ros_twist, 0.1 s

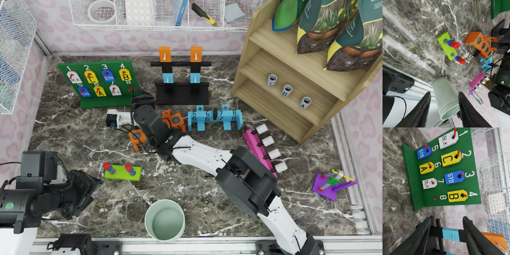R 456 175 146, 84 47 -27, 37 -14 92, 58. L 153 250 185, 27 -32 -91, 75 -52 41, 46. Camera 21 -1 896, 40 -1 -91, 0 -100 1

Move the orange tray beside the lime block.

right_twist: {linear: {x: -0.149, y: -0.104, z: 0.018}, angular: {x: 0.76, y: 0.66, z: -0.40}}
right_gripper: {position: 0.042}
left_twist: {linear: {x: 0.000, y: 0.000, z: 0.000}, angular: {x: 0.00, y: 0.00, z: 0.00}}
left_gripper: {position: 0.046}
